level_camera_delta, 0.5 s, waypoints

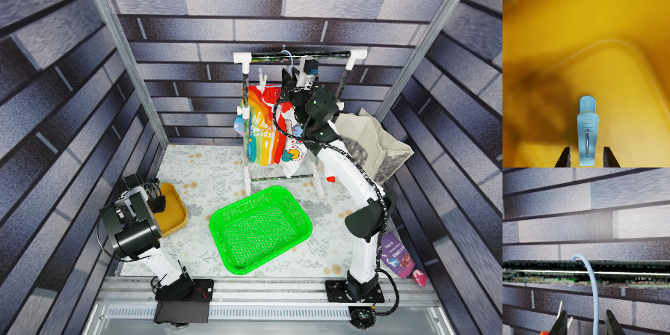R 126 308 636, -29 -38 88, 95 2 32, 31. L -400 835 427, -3 95 32, 100 0 10, 26. Camera 865, 1 78 62, 100 -2 0

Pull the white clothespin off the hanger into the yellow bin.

R505500503500499501499 L502450500500501500501
